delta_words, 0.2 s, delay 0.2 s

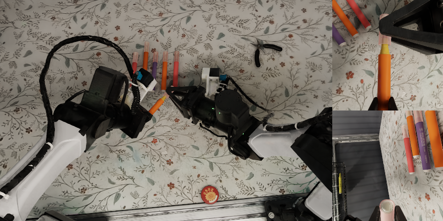R 10 743 278, -81 26 53, 20 97 -16, 14. L -56 737 214, 53 82 24, 73 -30 -61, 14. Camera 849, -1 96 30, 100 1 0

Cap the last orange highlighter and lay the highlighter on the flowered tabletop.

R left 28 down 3 near 42 tipnear 2 ccw 8 close 14 L right 11 up 21 away 22 tipaway 6 tipright 3 close 14
